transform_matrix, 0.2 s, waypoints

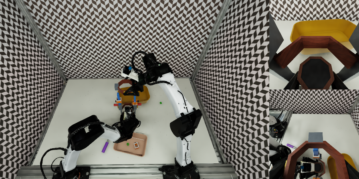R 356 -7 340, -2 86 -51, 100 3 0, 85. L 357 -7 58, 95 2 -32, 2 -100 0, 52. Camera -114 -56 892, 63 0 -77, -1 -100 -1
right matrix: -0.018 1.000 -0.020 0.356 0.511 0.026 0.859 -0.007 0.859 0.005 -0.511 0.340; gripper: 0.085
left matrix: 0.319 0.018 0.948 0.357 0.006 -1.000 0.017 -0.007 0.948 0.000 -0.319 0.058; gripper: 0.052

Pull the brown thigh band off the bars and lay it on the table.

right matrix: -0.013 1.000 -0.025 0.355 0.505 0.028 0.862 -0.007 0.863 -0.001 -0.506 0.342; gripper: 0.043
left matrix: 0.328 0.000 0.945 0.356 0.008 -1.000 -0.003 -0.012 0.945 0.008 -0.328 0.056; gripper: 0.010
